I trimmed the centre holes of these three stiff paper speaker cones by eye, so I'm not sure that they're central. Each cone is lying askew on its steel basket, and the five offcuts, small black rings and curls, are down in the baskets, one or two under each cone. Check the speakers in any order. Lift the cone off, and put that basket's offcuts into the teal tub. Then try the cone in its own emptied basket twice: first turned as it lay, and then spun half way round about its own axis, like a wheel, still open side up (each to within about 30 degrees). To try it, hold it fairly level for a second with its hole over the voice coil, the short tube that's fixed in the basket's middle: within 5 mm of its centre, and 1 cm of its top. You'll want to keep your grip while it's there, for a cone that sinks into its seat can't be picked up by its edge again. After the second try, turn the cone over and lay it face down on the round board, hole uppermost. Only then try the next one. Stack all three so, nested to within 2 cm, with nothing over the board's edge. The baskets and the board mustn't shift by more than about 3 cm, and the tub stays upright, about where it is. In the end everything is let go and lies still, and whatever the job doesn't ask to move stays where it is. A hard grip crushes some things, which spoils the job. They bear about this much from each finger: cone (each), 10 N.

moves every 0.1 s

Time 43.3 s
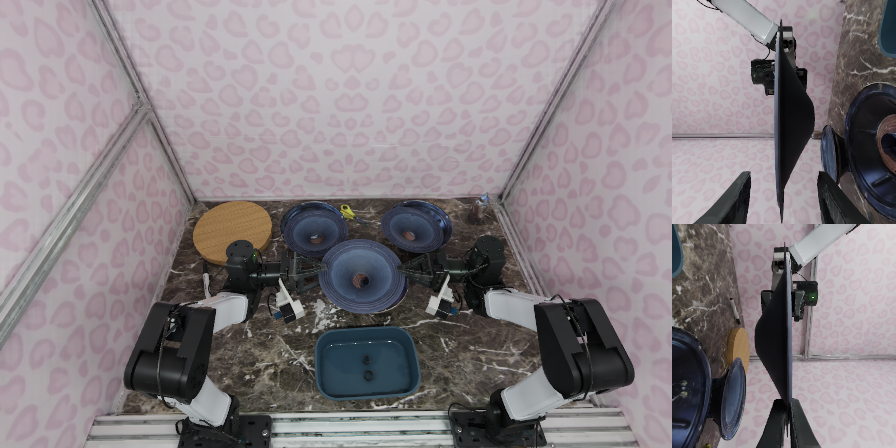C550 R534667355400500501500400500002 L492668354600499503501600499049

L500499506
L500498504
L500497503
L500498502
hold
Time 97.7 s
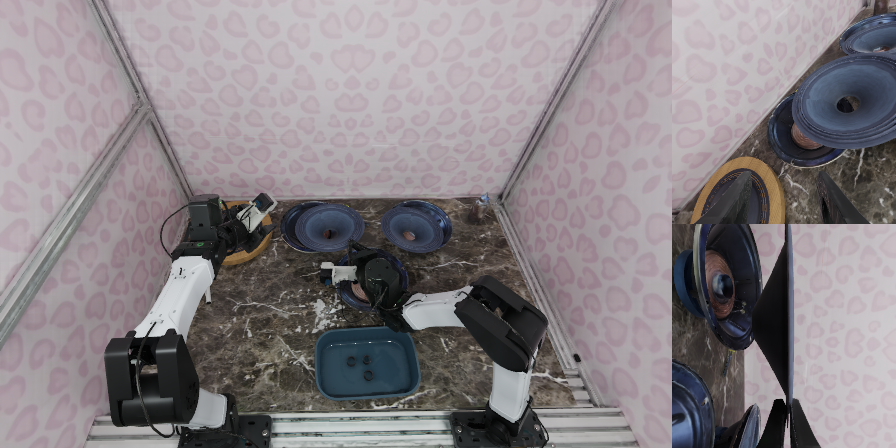C550 R509682387463512592495401512002 L455661390553540575563540434049

R511464464508453507500 L511476483548532517500
R512468460508452505500 L515479481548531517500
R513470457508452504500 L516482480547530517500
R513471454508451504500 L519486479547530517500
R514474451507450503500 L519492479546529517500
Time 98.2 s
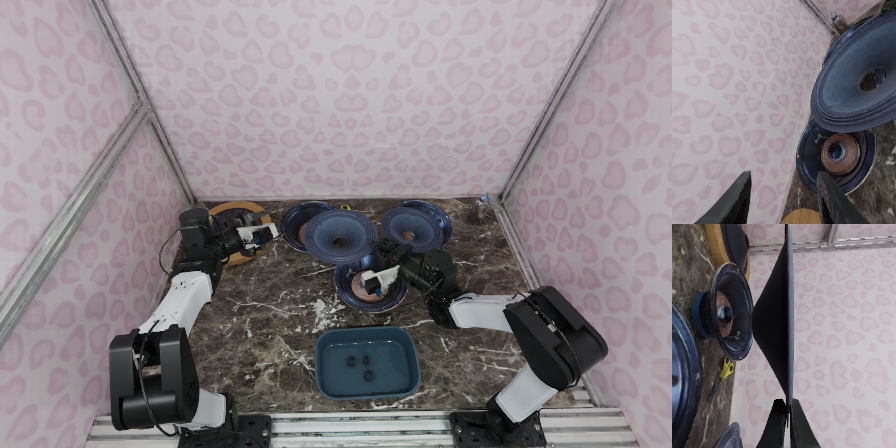C550 R522674380425506566498400507002 L460658386573515566530580448049

R515477448506449502500 L524502479544529516500
R518481445506449501500 L527507477543530515500
R519484443505449501500 L530508475543530513500
R522483444505449501500 L532509472543530512500
R513485455504461500500 L542514463533528508500
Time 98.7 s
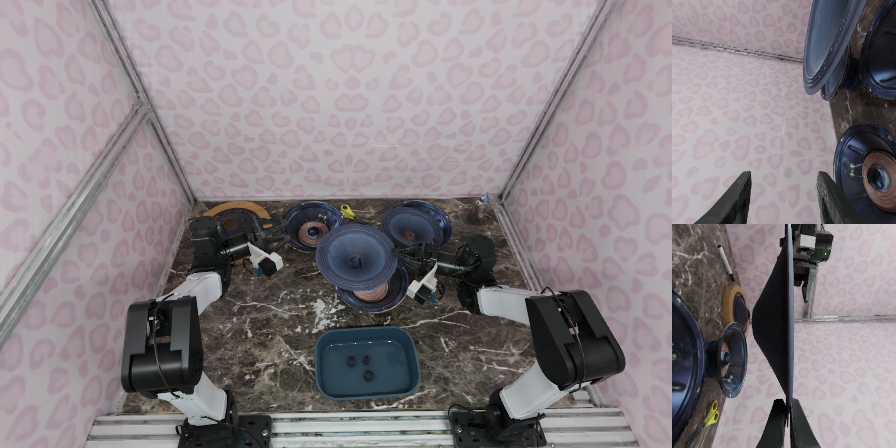C550 R533667368403500523500400501002 L469662381591502542504599486049

R504493466502473500500 L549518457522525505500
R498500476499483499500 L547513455513521502500
R496502483499489499500 L539508459507517501500
R497502489499493499500 L521505473504509500500
R497501492499495500500 L508503483502505500500
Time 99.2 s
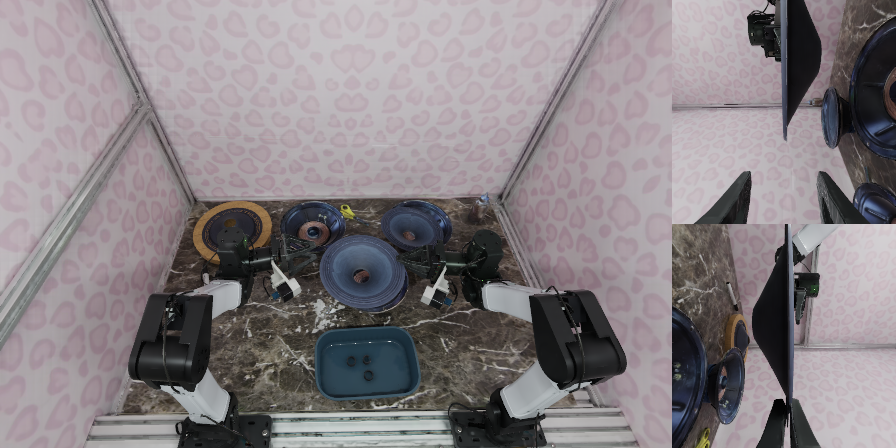C550 R534667362400500507500400500002 L486666368598500520500600500049

R498499495499496500500 L501501490
R499499497 L499500492
L499501493
L499501493
L499501494
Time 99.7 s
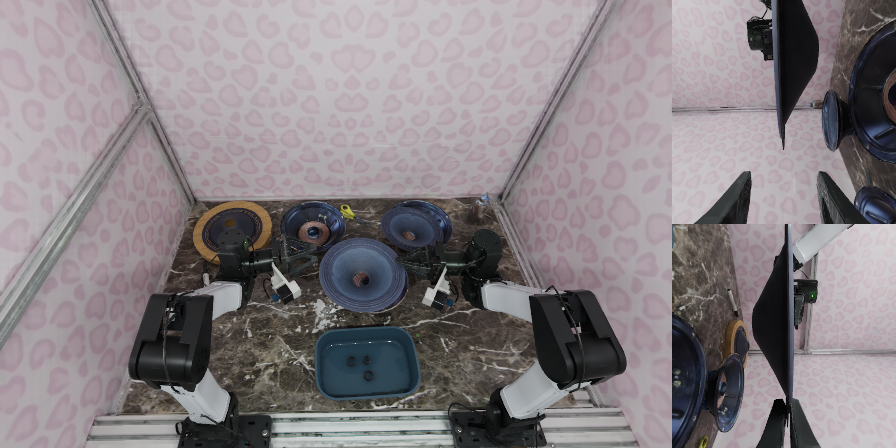C550 R534666360400500504500400500002 L486667367598500519500600500049

L499499495
L499497497
L499497498
L500499500
hold
